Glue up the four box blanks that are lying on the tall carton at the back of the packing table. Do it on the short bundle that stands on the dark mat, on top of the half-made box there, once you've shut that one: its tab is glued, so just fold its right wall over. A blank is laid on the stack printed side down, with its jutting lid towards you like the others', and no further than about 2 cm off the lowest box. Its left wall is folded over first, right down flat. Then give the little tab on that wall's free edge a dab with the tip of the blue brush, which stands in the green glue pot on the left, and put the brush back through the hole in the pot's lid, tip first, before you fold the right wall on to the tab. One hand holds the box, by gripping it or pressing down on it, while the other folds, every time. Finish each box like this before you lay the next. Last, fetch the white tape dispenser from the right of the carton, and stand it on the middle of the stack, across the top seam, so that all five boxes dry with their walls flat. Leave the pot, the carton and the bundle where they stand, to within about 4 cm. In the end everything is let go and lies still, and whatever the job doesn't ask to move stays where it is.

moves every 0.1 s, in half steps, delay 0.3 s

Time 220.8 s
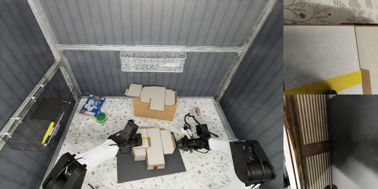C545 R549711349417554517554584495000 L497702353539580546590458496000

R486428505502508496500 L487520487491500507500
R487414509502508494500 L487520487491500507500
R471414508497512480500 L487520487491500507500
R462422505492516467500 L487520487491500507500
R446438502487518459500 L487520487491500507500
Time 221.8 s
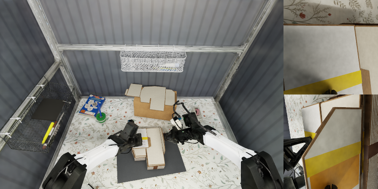C545 R529687349427567516567574496000 L497702353539580546590458496000

R452536521492524465500 L487520487491500507500
R466542522494524468500 L487520487491500507500
R474542522496522470500 L487520487491500507500
R493544514500520478500 L487520487491500507500
R510538507501516486500 L487520487491500507500
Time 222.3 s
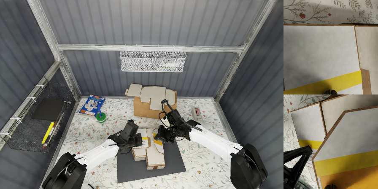C545 R518692351443581515580559487000 L497702353539580546590458496000

R520534503503514490500 L487520487491500507500
R518528503504512494500 L487520487491500507500
R516524503504510494500 L487520487491500507500
R514518505506510496500 L487520487491500507500
R512516505506508498500 L487520487491500507500
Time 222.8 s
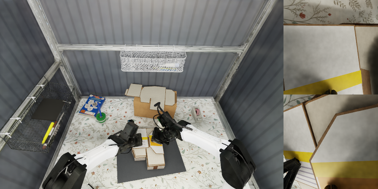C545 R516699350450585515584552482000 L497702353539580546590458496000

R512518503506508498500 L487520487491500507500
R514516503506508498500 L487520487491500507500
R516516501504508496500 L487520487491500507500
R518516499502508494500 L487520487491500507500
R518516497500508494500 L487520487491500507500
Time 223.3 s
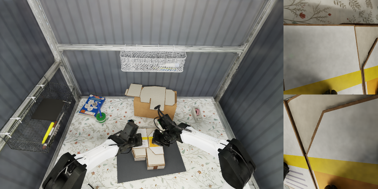C545 R516702350450585516583553482000 L497702353539580546590458496000

R518514497500508494500 L487520487491500507500
R518514497500508494500 L487520487491500507500
R520516497501508492500 L487520487491500507500
R520516497501508492500 L487520487491500507500
R520514495499508492500 L487520487491500507500
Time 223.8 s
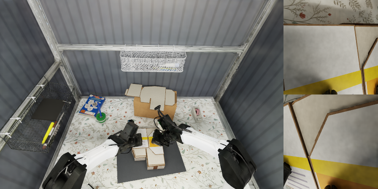C545 R516702350449584517583554483000 L497702353539580546590458496000

R520514497499508492500 L487520487491500507500
R518514497499506490500 L487520487491500507500
R516514497499504490500 L487520487491500507500
R514514497497504492500 L487520487491500507500
R512512497497502492500 L487520487491500507500
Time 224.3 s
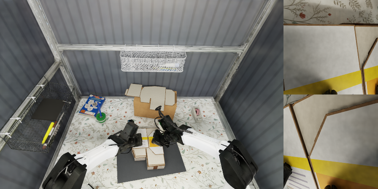C545 R516702351448583519582555482000 L497702353539580546590458496000

R512512495496502494500 L487520487491500507500
R510512495496502494500 L487520487491500507500
R504464502498502494500 L488482495498494494500
R497418510500502496500 L490446503507488480500
R523390512502502500500 L495412514514484469500
R537372517507498511500 L506380532525480458500
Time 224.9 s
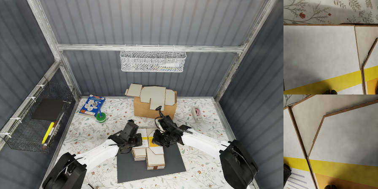C545 R517702351450584520582553481000 L497702353539580546590457496000

R562396506509496515500 L528378552533480456500
R572420501511494517500 L544392559533482456500
R567444495511490517500 L554406560533482458500
R541462489507486517500 L548416556531486466500
R537464493509484519500 L554422558533484466500
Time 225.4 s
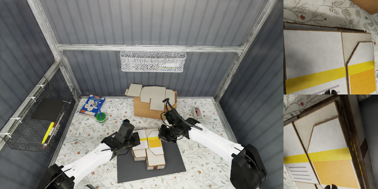C545 R530689352457587523584548475000 L496692352545572552583445504000

R540460495511484521500 L558424562535482466500
R555456494513486521500 L567422567537480463500
R536452499515486521500 L556422562535482464500
R534454498516484521500 L553420566535482462540
R538458499515484521500 L557416568537480461540
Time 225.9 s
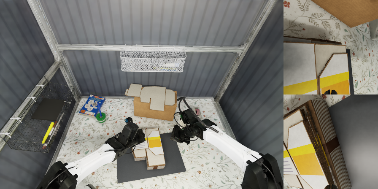C545 R547690350457588522584548473000 L506688356551562560575434504000

R556460498515486519500 L565418569539480459540
R538456501517486519500 L556418562535482462521
R536456499517482519500 L555410566537480459513
R540458497517482519500 L559404572539480457500
R554460498517484519500 L569406575542480453500
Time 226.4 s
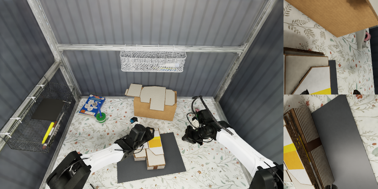C545 R562688348455586523582550472000 L515689361552551568568426504057

R538460499519484519500 L557406566539482457500
R506460500519482517500 L561404571542480453500
R482460505519482517500 L565402573544478451500
R473460508517486517500 L569406575542478449500
R473460512517488517500 L546410557537482457500
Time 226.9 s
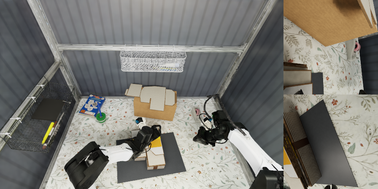C545 R575688346453585523581552473000 L524690368552539576558419502059

R475460514517490515500 L534406553535484458500
R477460514517490515500 L531402548533484460500
R479462515517492513500 L535410549531486462500
R483468515513494513500 L531420540529488466500
R487476515509496509500 L525426536526490468500
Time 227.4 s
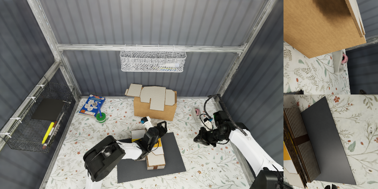C545 R574687346450584523581554477000 L534689375550523583547412497059

R493484514508498507500 L520426534526490470500
R497494508 L520426532524490472500
L520428532524490472500
L520430530524490472500
R502504498 L514432527522492474500
